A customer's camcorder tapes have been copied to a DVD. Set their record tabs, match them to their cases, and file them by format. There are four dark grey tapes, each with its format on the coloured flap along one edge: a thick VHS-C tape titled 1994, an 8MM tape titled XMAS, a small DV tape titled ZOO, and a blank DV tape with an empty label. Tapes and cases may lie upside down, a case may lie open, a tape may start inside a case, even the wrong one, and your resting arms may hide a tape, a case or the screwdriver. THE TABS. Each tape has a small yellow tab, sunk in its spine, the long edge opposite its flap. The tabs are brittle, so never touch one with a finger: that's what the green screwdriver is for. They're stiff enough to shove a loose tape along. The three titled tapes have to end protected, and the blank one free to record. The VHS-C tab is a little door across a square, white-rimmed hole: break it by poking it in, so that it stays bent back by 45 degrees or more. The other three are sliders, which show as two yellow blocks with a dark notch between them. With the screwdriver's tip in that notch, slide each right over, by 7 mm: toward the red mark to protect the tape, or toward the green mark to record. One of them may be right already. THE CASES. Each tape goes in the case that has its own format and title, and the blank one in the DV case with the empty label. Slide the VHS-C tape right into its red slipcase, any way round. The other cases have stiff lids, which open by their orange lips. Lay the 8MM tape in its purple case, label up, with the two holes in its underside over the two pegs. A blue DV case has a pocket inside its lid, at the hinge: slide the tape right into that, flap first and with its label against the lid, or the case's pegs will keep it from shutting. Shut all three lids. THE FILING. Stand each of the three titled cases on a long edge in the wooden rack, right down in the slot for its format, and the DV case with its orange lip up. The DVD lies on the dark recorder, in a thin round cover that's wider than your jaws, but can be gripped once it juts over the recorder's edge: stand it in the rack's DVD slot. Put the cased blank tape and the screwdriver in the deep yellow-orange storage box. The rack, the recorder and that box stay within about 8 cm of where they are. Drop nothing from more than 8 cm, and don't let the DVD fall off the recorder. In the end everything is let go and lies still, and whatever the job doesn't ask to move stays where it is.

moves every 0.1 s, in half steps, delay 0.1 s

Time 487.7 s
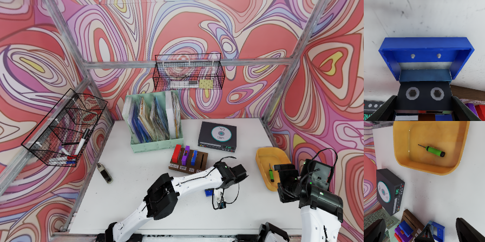C546 R596663320506579561508561421086 L533700334490591541401497483065

L506498503
L502498502
L500498502
hold
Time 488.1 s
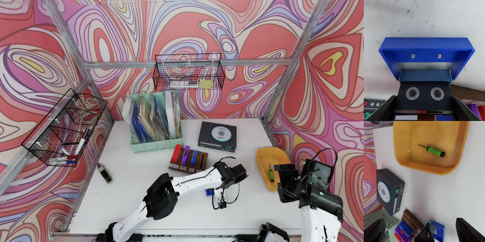C546 R596663320506579561508561421086 L534700334492591542401499484065

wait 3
L498502500
L498504500
L498508502
L498508502502500498490
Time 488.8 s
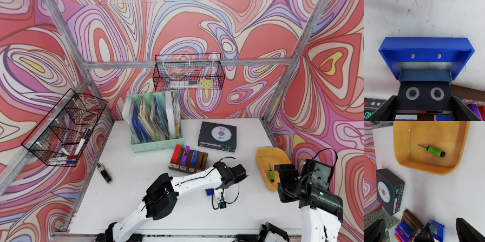C546 R596663320506579561508561421086 L534700334493591542401499484065

L500510498502502498490
L502512496
L504512498
L504512498
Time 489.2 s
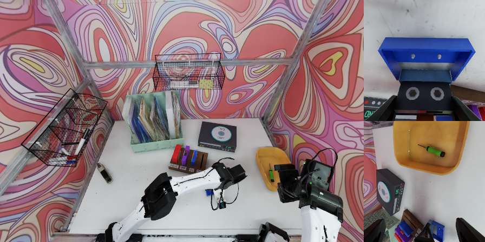C546 R596663320506579561508561421086 L534701334494590542401501485065

L502512496
L502512496
L502512496
L502512496
L500512498
L500512498
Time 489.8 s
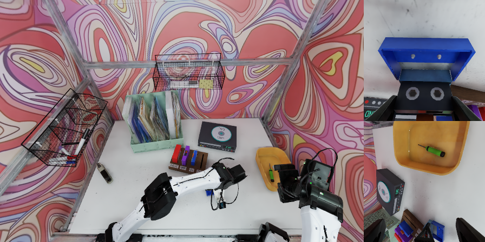C546 R596663320506579561508561421086 L534701334495590543401501485065

L500512498
L500510498
L500510498
L500510498
L500510498
L500510498
L500510498
L500510498
L500510498
L500510498
L500510498
L498510500
L498510500
R500500500500500500460 L500508498500502502521
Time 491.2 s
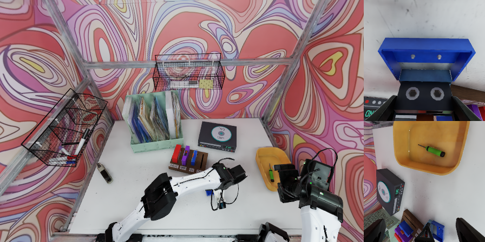C546 R596663320506579561508561421086 L534701334494590543401501485065

R500500500500500500460 L500508498500502502521
R500500500500500500474 L500508498500500502518
R500500500500500500494 L496492500
L500474502
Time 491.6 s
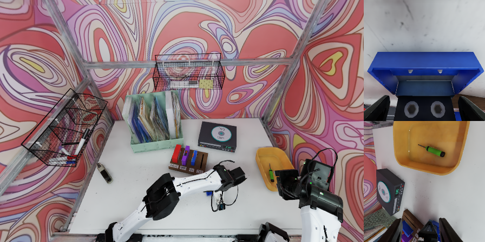C546 R596663320506579561508561421043 L534705334493590542401499485085

L500472502
L502472502
L502474502
L502474502
L504474502503500494500
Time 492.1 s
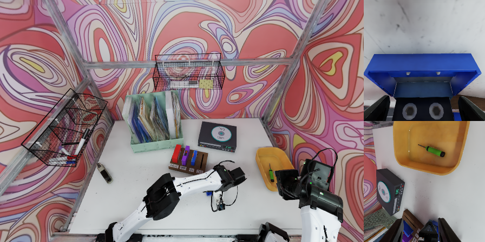C546 R596663320506579561508561421041 L534705334492590542401498485085

L506458499503500494500
L505448494
L505436488
L502428482
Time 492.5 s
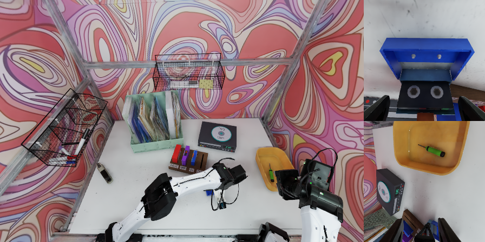C546 R596663320506579561508561421041 L535699334495590543401501485085

R485500513492484499500 L478424500500490498500
R470502527484468495500 L450426520498478498500
R450502545473444492500 L410436546497462492500
R436504554467428489500 L384440570497446486500
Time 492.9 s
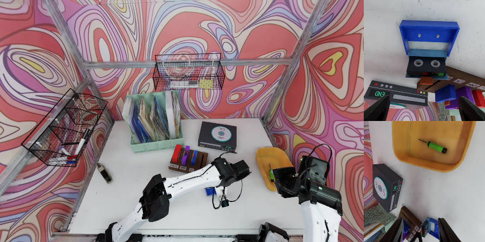C546 R593664323500582557515557419041 L533686334496590544402505482085

R424508555465420485500 L362448572496438480500
R416516549464416481500 L361458564496436476500
R407524540464414479500 L363472546498436474500
R404524532466412477500 L371480537500436472500
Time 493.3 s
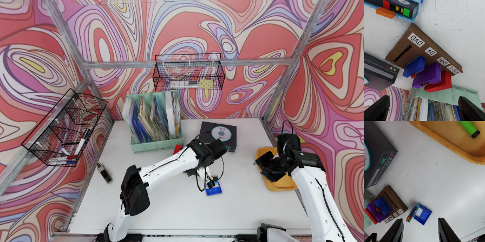C546 R580667335484592537552539424041 L510674345491590542413513453085

R400532523466412477500 L370486525501434470500
R395538515466410477500 L367490522501432470500
R390546504466410477500 L364496508503430468500
R387548496466410475500 L366502502505428467500
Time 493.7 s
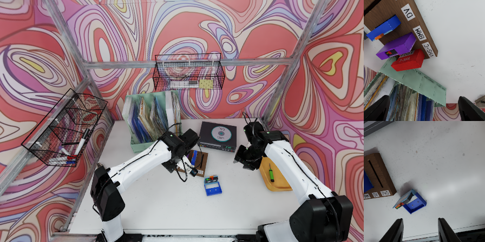C546 R561672341482598512585522453041 L485668349488591539436523427085

R390552483468412475500 L366512486505428467500
R393554473468414475500 L370518479507426467500
R417548465472428478500 L377530467509426467500
R437540465476440480500 L382536460509426467500
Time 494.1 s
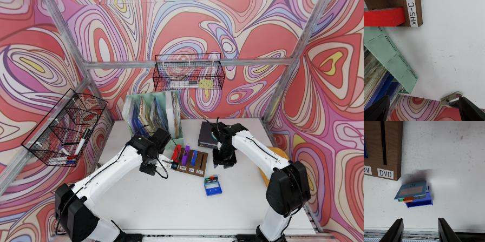C546 R537683342493599491600507500041 L456668343486592538476534409085

R475520470483464485500 L407540464509436469500
R498504478489480489500 L429538472510444473500
R511496483491492493500 L469530491506464481500
R511496485491494493500 L494524505503480488500
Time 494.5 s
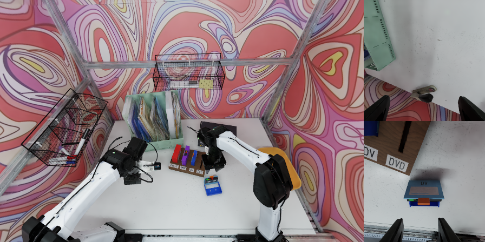C546 R533686339499599486599503514041 L442671336485591538505539408085

R511496487494496495500 L509520513501490492500
R511498487494498495500 L509520513499494494500
R509500487494498495500 L507520511499496494500
R505500492494500497500 L505520510498496496500
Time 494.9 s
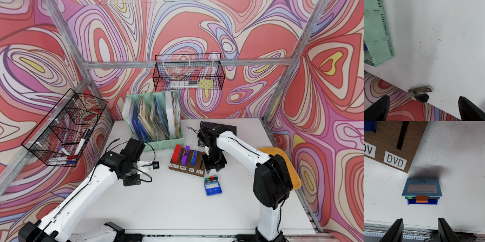C546 R533686338500599485599502515041 L441671336486591539511540409085

R503500494 L505518510
L503512508
L502508504
hold
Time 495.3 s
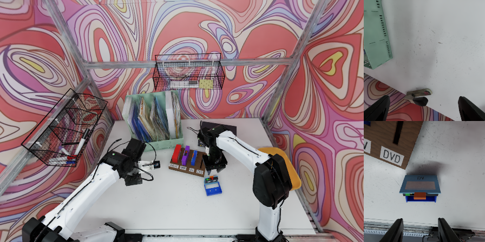C546 R534685337502598483599501516041 L442673337487592538513539409085

hold
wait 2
R496522500500500500495
R494542501500502498495
R496556498
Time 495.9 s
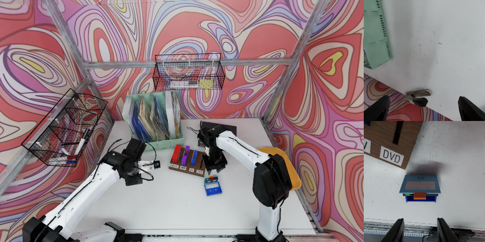C546 R534686337502598482599501516038 L442673337487592538513539409085

R496560500
R494552501
R492546503506502501500
R494532503506502501500
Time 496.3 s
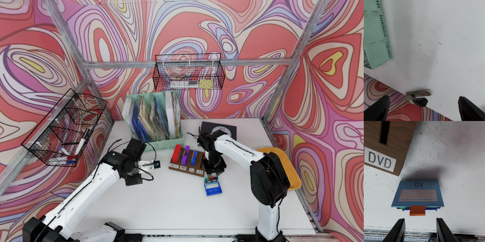C546 R535694336503598480599500515037 L442673337487592538513539409085

R494520503
R492510505
R494506503
R496506498
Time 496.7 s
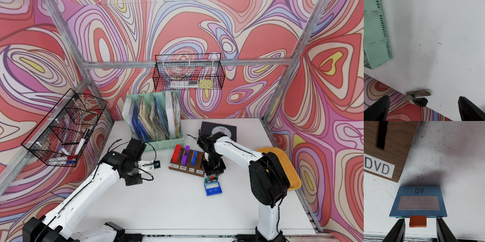C546 R534697337502598482599501515037 L442673337487592538513539409085

R498506498
R498504498
hold
hold
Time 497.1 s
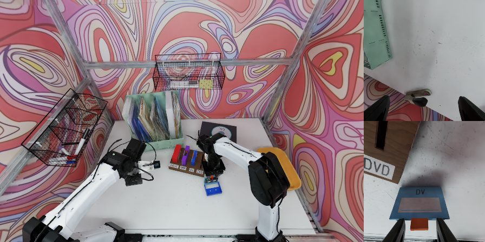C546 R534697337502598482599500515037 L442673337487592538513539409085

hold
hold
hold
R500498500500500500495
R500498500500500500495
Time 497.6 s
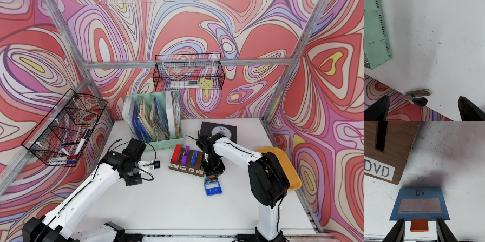C546 R534698337503598483599500514035 L442673337487592538513539409085

R500498500500500500495
R500498500500500500495
R500498500500500500495
R500498500500500500495
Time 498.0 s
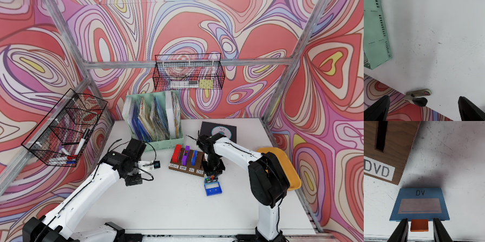C546 R534698337503598483599500514028 L442673337487592538513539409085

R500498500500500500495
R500498500500500500495
R500498500500500500495
R500498500500500500495
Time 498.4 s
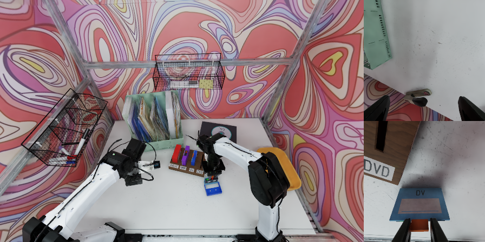C546 R534698337503598483599500515020 L442673337487592538513539409085

R500498500500500500495
R500498500500500500495
R500498500500500500495
R500498500500500500509
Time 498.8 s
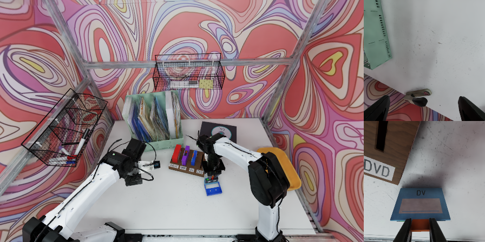C546 R534698337503598483599500515020 L442673337487592538513539409085

hold
hold
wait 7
R501500492516500505500
R503500484533500507500
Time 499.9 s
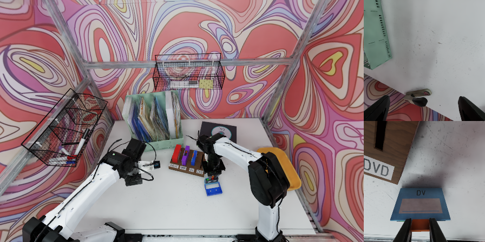C546 R534698336503599483599500515020 L442673337487592538513539409085

R502502478545500508500
R499504484553500509500
R494508501559502511500
R495510506561504511500
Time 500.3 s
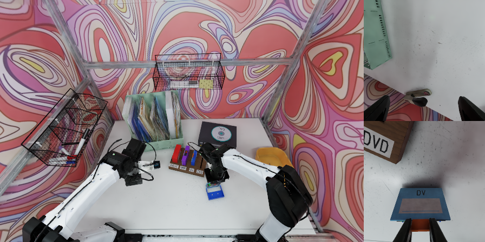C546 R536697329500600501599500517020 L442673337487592538513539409085

R493508511561504513500
R493508511561506513500
R493512509561506513500
R493514509561506513500
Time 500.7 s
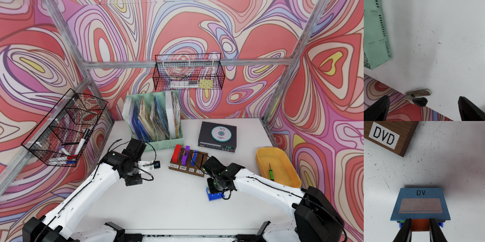C546 R537698325496596527598499518020 L442673337487592538513539409085

R494520505559506513500
R496526500557508513500
R499534494541508508500
R501538492525508506500
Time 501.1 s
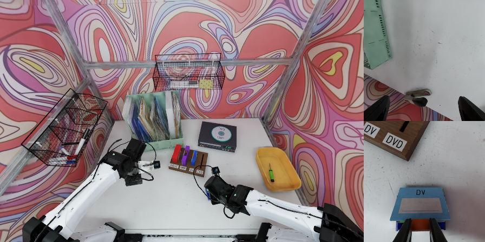C546 R536700321490582556598499519020 L442673337487592538513539409085

R505540492512508503500
R509536493506506501500
R511538491
R511538491
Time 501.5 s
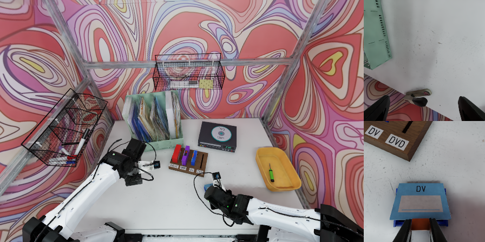C546 R535703320489579560599500517020 L442673337487592538513539409085

R511540489
R509540489
R507534491
R507532493
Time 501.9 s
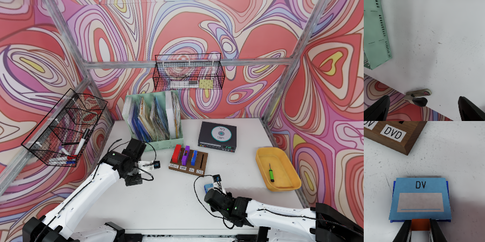C546 R536706319490579560599500517020 L442673337487592538513539409085

R508532495
R508528495
R508522497
R506518499
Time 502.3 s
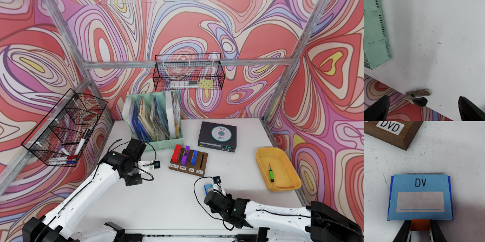C546 R536708318490579560599500516020 L442673337487592538513539409085

R506516499
R506516499
R506516499
R506514499
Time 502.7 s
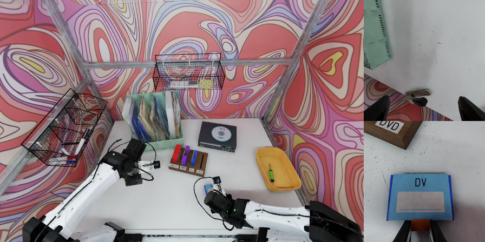C546 R536709318490579560599500516020 L442673337487592538513539409085

R506510497
R506510495
R505510494
R507510493
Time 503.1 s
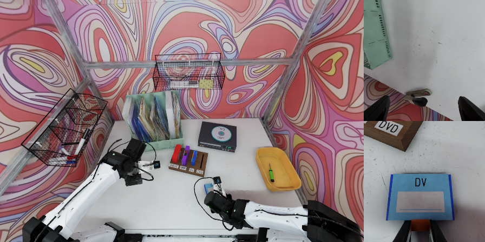C546 R536709319490578562599501516020 L442673337487592538513539409085

R507510493496500496540
R507510493496500496540
R502504496498500498540
R494494503500500502531
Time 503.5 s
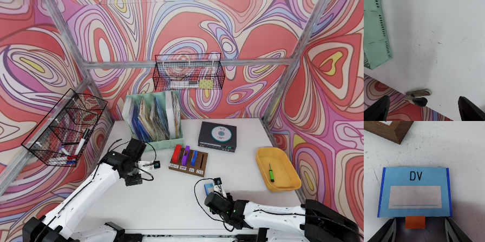C546 R538711318492579560599499515064 L442673337487592538513539409085

R494494503500500502521
R494494501500498502506
R494494503
R494494503
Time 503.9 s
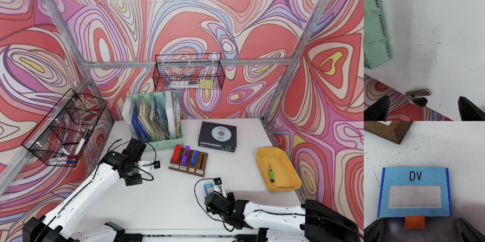C546 R538711318492579560599499515089 L442673337487592538513539409085

R494494503
R495482492
R499470484
R500450474
R501438470
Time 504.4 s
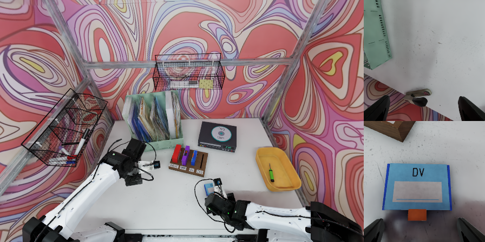C546 R537708315489580559598500518089 L442673337487592538513539409085

R506422479502506500500
R515412491504508496500
R517440529493510491500
R515476557483510485500
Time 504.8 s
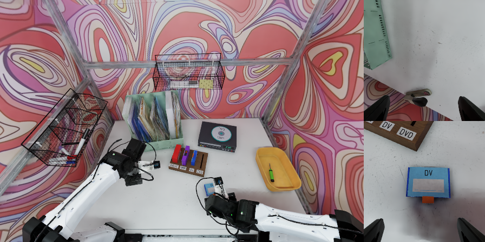C546 R535696312486580558598504518089 L442673337487592538513539409085

R514514569479506486500
R503534560479498490500
R491524533488490499500
R480500524499490506500
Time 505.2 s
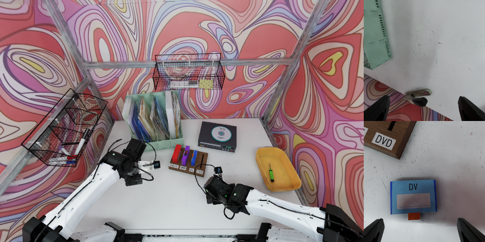C546 R539699321497587548599497511089 L442673337487592538513539409085

R477488516505492508500
R481486516506496505500
R485488515506498505500
R487488517506500505500
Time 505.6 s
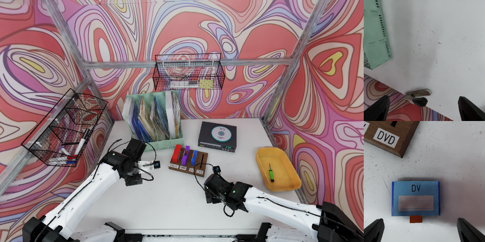C546 R537699322494588547599499515089 L442673337487592538513539409085

R491492513506500503500
R495494510
R499498506
R502500504
